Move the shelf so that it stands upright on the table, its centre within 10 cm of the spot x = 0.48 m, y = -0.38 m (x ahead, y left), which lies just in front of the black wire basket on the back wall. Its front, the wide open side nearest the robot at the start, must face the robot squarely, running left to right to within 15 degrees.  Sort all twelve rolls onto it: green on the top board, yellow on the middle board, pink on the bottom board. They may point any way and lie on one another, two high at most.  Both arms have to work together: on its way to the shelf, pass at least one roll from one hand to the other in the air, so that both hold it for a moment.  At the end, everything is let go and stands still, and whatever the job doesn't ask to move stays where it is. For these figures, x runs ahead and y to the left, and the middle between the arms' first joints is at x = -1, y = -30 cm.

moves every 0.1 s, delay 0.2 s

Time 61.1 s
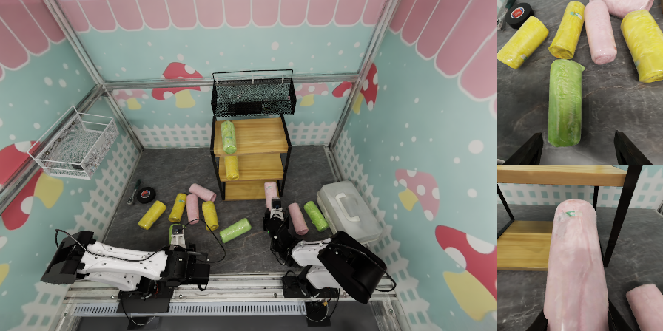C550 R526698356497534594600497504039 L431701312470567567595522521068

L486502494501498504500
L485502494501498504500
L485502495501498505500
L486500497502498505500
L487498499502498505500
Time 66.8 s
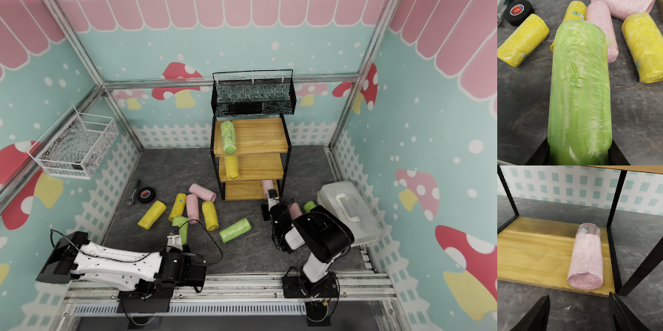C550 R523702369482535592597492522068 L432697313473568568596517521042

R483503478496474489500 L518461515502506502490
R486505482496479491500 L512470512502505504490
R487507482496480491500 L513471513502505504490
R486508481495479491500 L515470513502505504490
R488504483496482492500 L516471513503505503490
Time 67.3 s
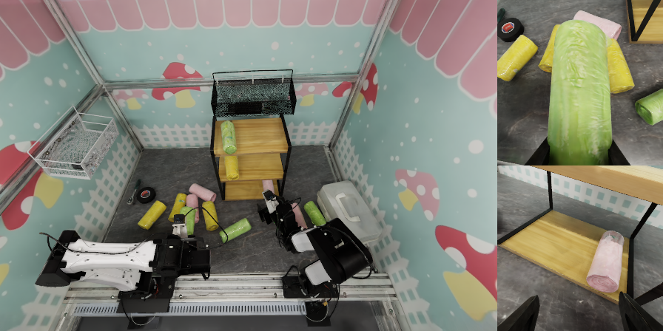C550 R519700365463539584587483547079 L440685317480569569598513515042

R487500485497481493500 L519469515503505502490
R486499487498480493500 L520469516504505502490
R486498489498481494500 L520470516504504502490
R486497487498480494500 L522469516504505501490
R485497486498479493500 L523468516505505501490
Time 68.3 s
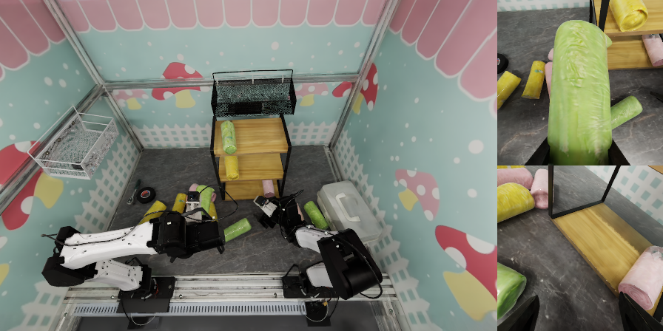C550 R512701358440552560556473579079 L458662327491566575600508505042

R488498484497479493500 L527467520508504499490
R489499484497480494500 L526469520508503499490
R489501483496479493500 L527468521508503499490
R490505481495479493500 L528467523509502498490
R491505481495480493500 L527469522509502498490
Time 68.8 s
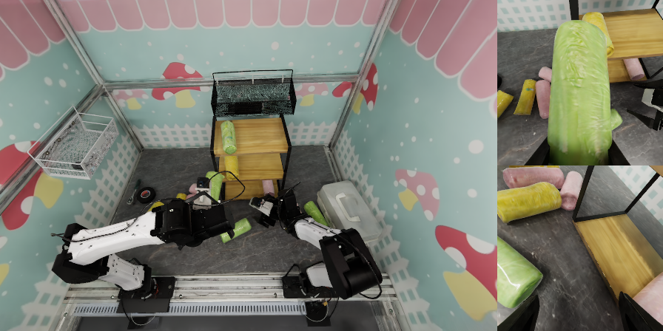C550 R508699356432557547535469588079 L468650333496561579600506500042

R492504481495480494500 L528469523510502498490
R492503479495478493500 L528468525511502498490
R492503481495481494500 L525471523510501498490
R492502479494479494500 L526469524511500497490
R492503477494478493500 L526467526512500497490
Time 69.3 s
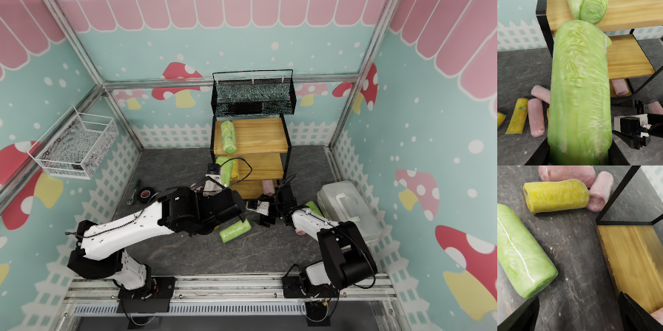C550 R505700354430564531511468594079 L477639340500554584600505497042

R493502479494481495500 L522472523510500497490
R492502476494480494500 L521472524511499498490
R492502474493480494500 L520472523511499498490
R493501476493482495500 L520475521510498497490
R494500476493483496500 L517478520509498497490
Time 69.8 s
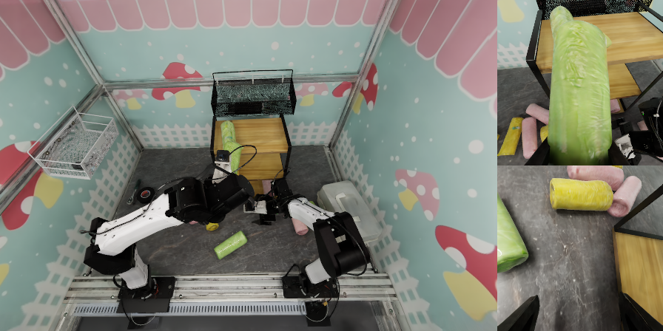C550 R503700351431571515489469594079 L484630347502545589600504496042

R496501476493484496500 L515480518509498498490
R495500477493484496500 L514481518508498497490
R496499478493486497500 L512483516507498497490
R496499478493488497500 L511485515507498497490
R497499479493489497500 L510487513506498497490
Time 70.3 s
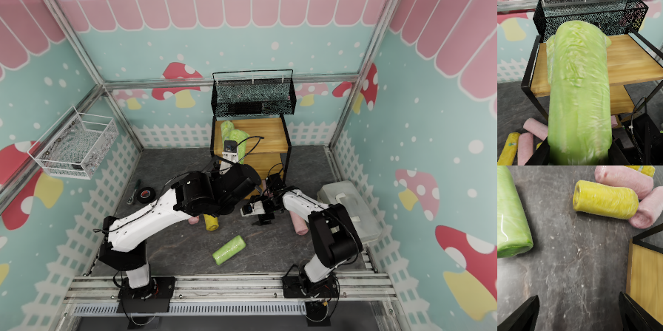C550 R501700349434575503471471591079 L488624352501538593600505497042

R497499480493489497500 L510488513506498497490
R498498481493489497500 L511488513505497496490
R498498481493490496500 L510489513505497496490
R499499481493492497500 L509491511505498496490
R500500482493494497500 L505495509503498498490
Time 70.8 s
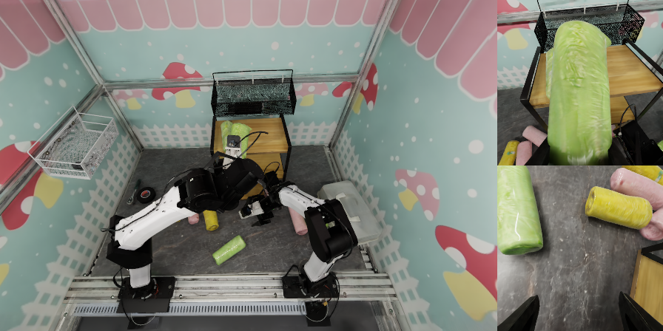C550 R500700347437577495460472587079 L491620355500534594600504498042

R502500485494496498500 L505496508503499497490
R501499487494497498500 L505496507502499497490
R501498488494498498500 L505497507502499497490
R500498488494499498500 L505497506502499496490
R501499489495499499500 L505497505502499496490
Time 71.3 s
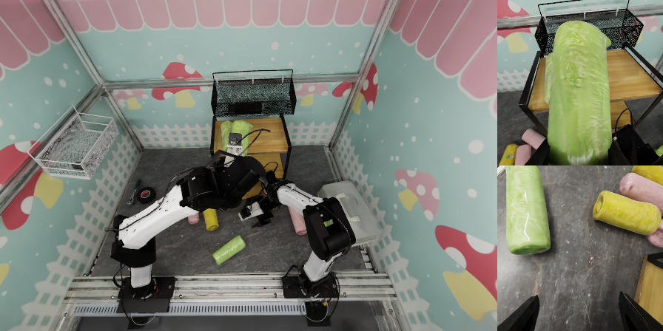C550 R500700346438578492456474586079 L491620356500533595600506498042

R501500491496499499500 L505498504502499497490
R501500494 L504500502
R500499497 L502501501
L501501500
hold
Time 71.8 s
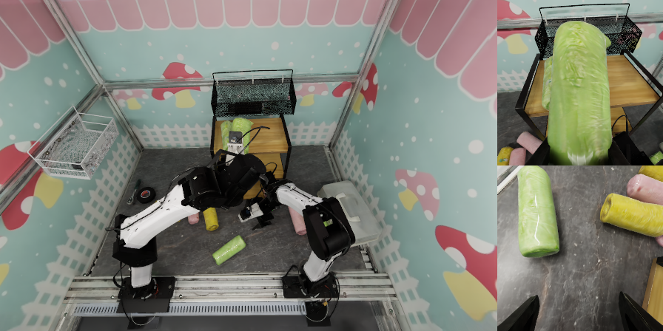C550 R500700343440579487454479586080 L492619357500530595600502499042

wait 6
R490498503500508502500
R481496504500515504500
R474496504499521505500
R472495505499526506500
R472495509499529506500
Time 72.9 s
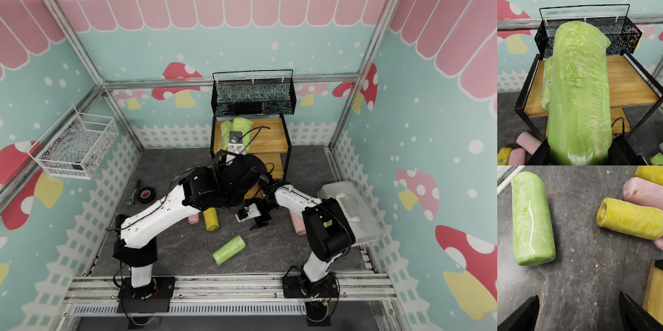C550 R495700342437577491461479589080 L492619357500530595600502500041

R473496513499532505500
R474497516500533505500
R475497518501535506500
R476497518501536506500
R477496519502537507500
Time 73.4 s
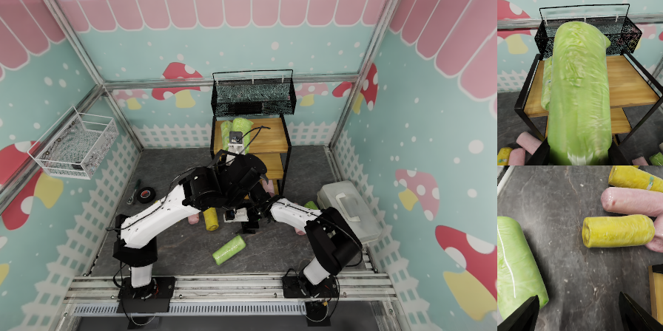C550 R484701340433574505488482598080 L492619357500530595600502500041

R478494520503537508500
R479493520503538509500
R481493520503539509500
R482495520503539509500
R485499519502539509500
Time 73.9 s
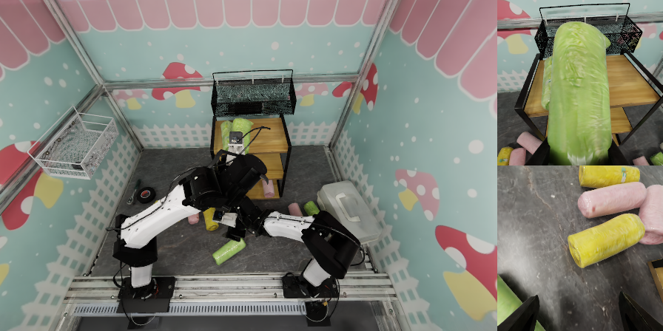C550 R474702338435572524517483597080 L492619357500530595600502500041

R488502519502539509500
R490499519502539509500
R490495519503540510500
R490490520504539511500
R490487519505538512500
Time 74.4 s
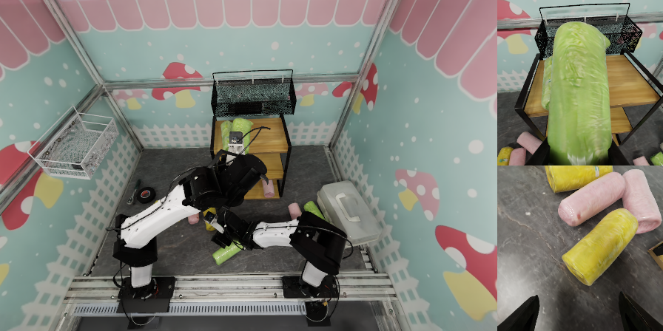C550 R466706337446571545552486584080 L492619357500530595600502500041

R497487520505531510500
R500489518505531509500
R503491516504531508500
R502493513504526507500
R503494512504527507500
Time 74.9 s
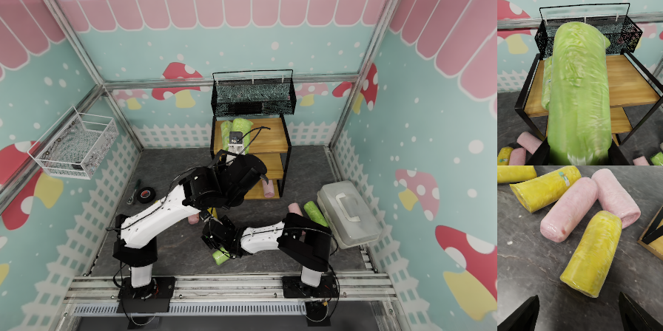C550 R461704338455567559574490567080 L492619357500530595600502500041

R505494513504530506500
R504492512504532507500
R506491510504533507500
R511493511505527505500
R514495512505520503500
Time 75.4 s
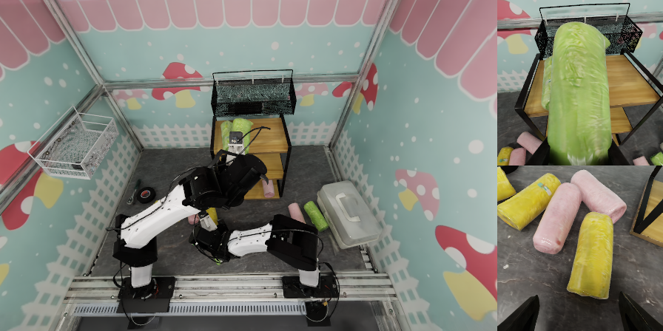C550 R457703338469566569590496543080 L492619357500530595600502500041

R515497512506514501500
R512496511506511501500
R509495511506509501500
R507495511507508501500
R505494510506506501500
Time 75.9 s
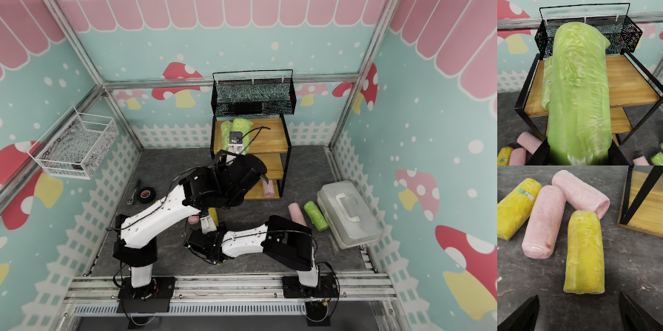C550 R459703338477566572595498532080 L492619357500530595600502500041

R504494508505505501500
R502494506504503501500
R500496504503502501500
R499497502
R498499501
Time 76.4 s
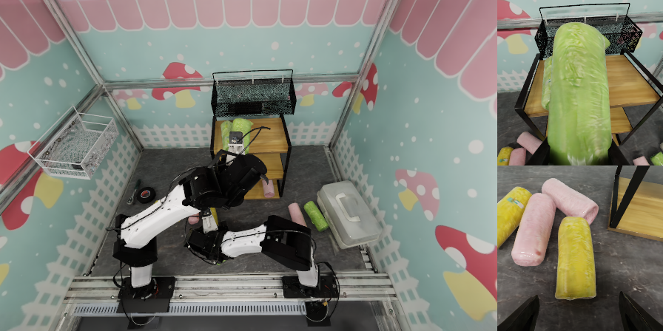C550 R461702340481562576596496527080 L492619357500530595600502500041

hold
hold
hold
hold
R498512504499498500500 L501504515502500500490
